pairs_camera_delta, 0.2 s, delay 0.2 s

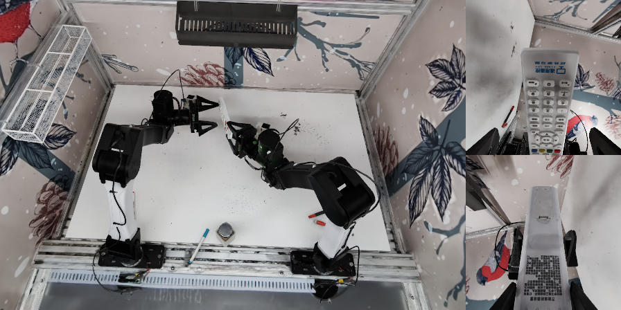R -10 -84 924, -69 -57 45, -7 67 74, 49. L -67 -143 975, 98 -9 20, 8 -68 -73, 89. Camera 945, 2 -49 -87

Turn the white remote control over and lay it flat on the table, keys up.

R: grip=-23 | L: position x=+27 y=-8 z=+7 rotation rx=+0.3 ry=-0.6 rz=-1.1 grip=+2
